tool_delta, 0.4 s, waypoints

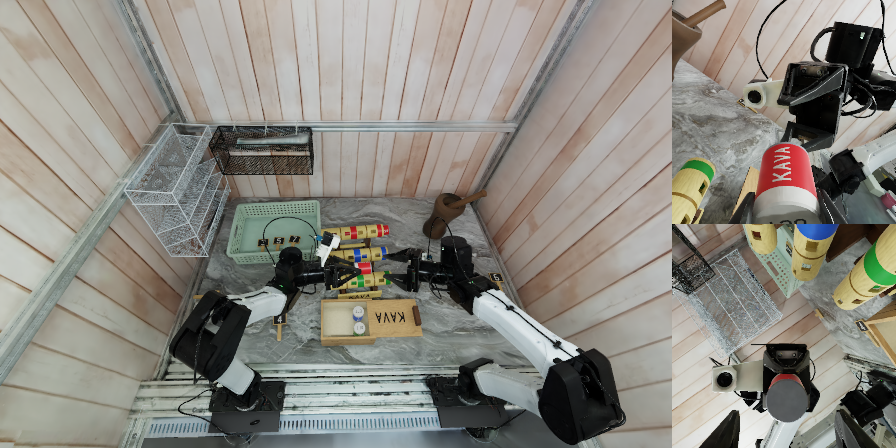R 145 673 397, -90 30 32, 6 81 -58, 57. L 54 676 390, 99 0 11, 8 -59 -80, 35. Camera 904, 0 77 63, 100 0 0

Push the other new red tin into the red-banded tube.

R479501536500499500501 L501501500500500501489
